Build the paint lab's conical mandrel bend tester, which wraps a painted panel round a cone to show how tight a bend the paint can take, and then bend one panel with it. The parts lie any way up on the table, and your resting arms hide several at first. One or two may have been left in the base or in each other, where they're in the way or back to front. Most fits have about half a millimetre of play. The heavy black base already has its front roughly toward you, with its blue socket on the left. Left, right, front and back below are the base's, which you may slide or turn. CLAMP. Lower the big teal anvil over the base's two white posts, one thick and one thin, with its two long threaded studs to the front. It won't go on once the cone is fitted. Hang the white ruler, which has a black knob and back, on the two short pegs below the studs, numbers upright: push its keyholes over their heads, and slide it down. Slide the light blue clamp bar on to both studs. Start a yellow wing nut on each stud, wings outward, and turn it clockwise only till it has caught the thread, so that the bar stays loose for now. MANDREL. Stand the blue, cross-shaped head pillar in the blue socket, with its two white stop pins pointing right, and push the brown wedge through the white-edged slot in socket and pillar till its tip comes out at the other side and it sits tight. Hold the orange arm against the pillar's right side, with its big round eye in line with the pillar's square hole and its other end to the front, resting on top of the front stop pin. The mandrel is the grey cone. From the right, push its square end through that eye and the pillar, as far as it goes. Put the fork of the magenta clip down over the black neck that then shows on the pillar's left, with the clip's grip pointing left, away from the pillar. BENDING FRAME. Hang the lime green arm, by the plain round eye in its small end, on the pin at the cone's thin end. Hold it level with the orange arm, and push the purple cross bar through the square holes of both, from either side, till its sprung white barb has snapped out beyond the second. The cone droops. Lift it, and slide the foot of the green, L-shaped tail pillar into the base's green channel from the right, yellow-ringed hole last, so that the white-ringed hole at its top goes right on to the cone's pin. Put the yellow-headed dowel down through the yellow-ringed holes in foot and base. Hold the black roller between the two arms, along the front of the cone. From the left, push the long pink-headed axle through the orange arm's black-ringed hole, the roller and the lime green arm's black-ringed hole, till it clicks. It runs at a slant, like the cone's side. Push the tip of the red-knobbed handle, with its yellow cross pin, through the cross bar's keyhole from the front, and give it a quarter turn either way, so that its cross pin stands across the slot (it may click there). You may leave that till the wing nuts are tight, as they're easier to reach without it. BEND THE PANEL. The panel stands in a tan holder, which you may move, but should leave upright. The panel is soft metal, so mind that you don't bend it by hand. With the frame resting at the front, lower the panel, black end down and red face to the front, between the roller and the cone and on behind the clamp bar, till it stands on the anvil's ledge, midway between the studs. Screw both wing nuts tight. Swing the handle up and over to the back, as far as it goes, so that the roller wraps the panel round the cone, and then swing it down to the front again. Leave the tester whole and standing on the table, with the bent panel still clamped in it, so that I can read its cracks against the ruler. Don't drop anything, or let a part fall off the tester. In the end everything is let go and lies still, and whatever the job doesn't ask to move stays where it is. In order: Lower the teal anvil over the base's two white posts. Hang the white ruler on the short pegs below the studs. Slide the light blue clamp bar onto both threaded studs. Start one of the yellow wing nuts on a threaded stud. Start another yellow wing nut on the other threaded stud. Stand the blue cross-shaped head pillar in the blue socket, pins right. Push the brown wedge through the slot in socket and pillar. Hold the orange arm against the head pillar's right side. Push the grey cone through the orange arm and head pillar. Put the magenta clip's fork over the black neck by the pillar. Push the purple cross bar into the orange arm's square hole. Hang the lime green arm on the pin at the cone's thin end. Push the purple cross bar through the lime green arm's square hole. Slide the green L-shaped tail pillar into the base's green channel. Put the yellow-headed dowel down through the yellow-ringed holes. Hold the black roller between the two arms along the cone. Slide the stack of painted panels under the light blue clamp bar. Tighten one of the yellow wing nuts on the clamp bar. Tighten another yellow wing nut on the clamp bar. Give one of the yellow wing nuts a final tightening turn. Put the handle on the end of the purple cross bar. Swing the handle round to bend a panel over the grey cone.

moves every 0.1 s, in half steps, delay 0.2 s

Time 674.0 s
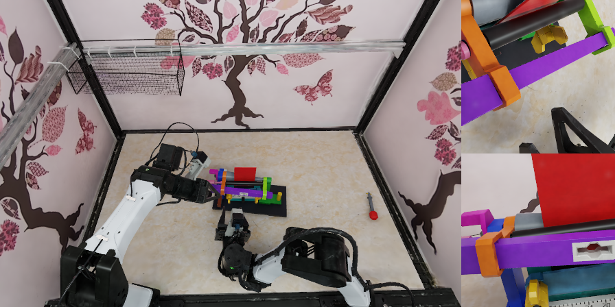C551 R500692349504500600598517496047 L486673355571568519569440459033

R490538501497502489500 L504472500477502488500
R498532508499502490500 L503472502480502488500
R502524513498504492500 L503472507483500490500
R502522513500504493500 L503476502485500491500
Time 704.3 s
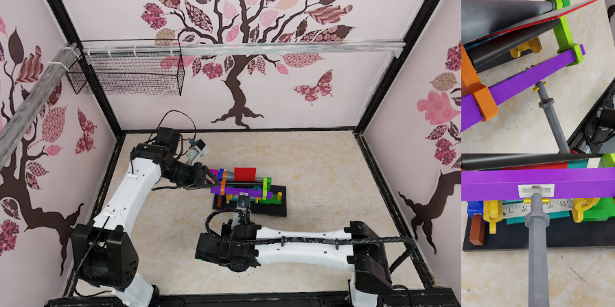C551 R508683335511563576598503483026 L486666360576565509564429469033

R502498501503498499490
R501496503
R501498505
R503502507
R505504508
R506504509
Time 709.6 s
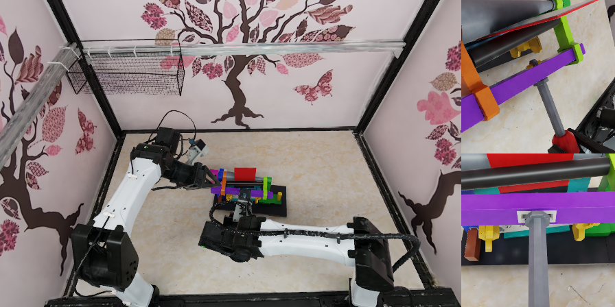C551 R509683341511563577599502484026 L486666360576565509564429469033

R499498506
R498500503
R498500503
R498500503
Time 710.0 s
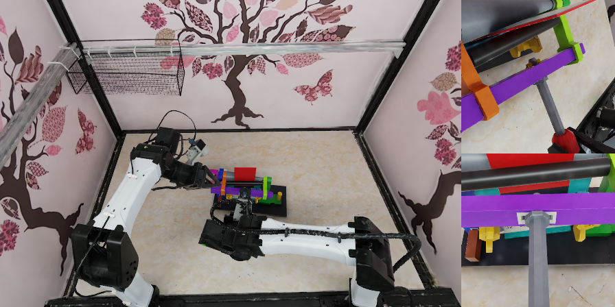C551 R509683341511564576599503484026 L486666360576565509564429469033

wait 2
R495502504502502515490
R492502505505504531490
R492502505506506544490
R491502504506508551490
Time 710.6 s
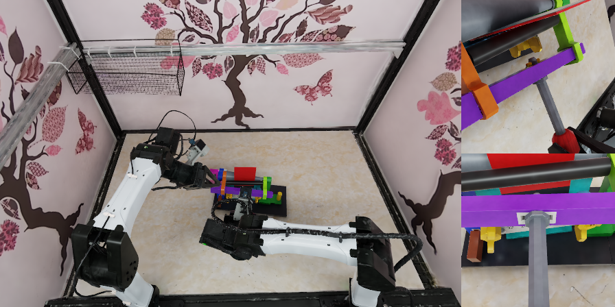C551 R509683341509564577599506484026 L486666360576565509564429469033

R489500503506510555490
R489500503505510557490
R488498504505510557490
R488498504505512557490
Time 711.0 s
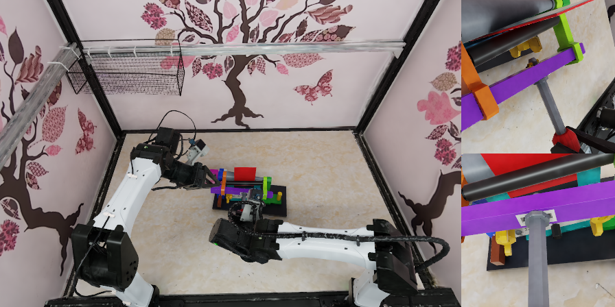C551 R509683341496562578594528482026 L486666360576565509564429469033

R488498504505512557490
R487498502507512558490
R489496503506510560490
R489496503506510560490
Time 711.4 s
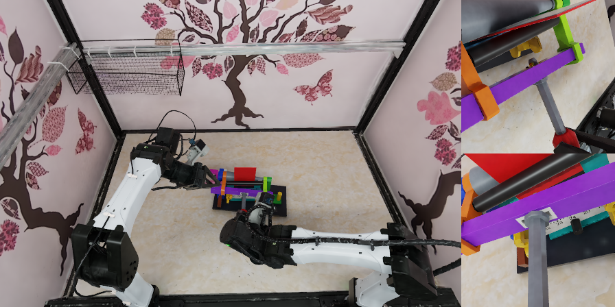C551 R509683341484558580583552480026 L486666360576565509564429469033

R489494503506510560490
R489494503506512560490
R490494501505510561490
R490492501505510561490
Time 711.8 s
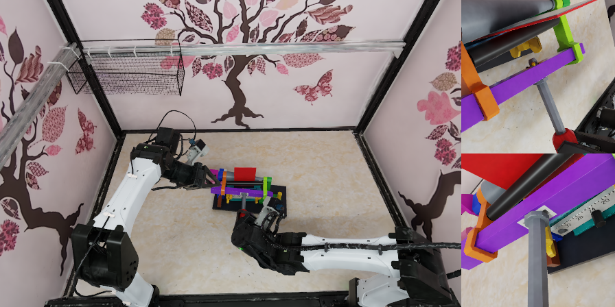C551 R509684341472549582566572479026 L486666360576565509564429469033

R489492498505510561490
R489494498505510561490
R491492499505510561490
R492494498505508561490
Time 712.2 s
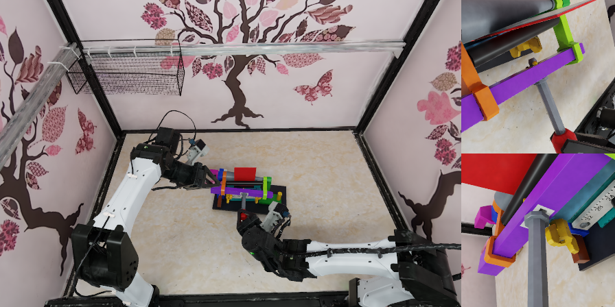C551 R509684341464539585543588478026 L486666360576565509564429469033

R492494498505510561490
R490494496506510562490
R493496496506510555490
R494500494506508548490
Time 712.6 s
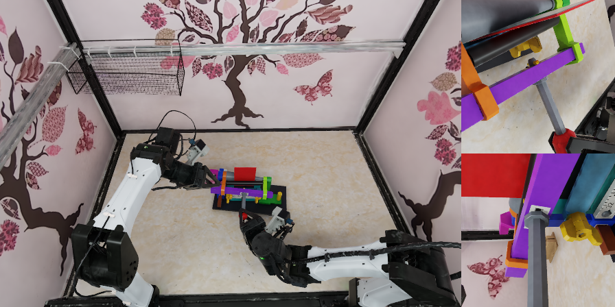C551 R508684341458526587516596479026 L486666360576565509564429469033

R494500494502506534490
R494500494501504522490
R496500495502502513490
R497502493502500508490
